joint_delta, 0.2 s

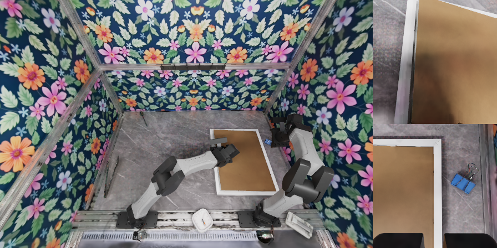R joints -24 97 82 -52 -9 -20, 337 -438 137, 43 -1 -90, -2 -100 0, 0. L joints -62 131 106 -32 -27 -59, 302 -162 53, 64 -21 -74, -1 -96 27, 58. Camera -103 47 903, 63 1 -78, 0 -100 -1

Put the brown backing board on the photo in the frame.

L495501503492460515499
